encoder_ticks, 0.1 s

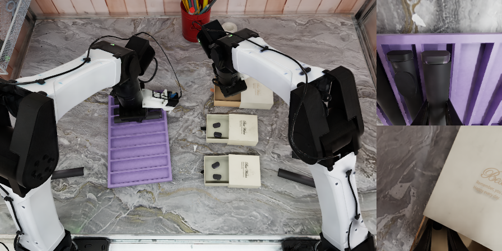R joints 29 136 111 -55 17 99, 457 -109 19, 27 -18 -95, -92 -33 -20, 21. L joints -22 119 86 -58 1 61, 353 157 28, -1 0 -100, -99 -11 1, 21. Camera 29 8 693, 40 1 -92, 0 -100 -1
2376,3600,3314,1422,2239,3177,21,1796,3397,3026,1387,2055,2742,21

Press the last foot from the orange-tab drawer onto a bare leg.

2366,3607,3333,1399,2222,3245,21,1795,3390,3022,1390,2053,2747,36
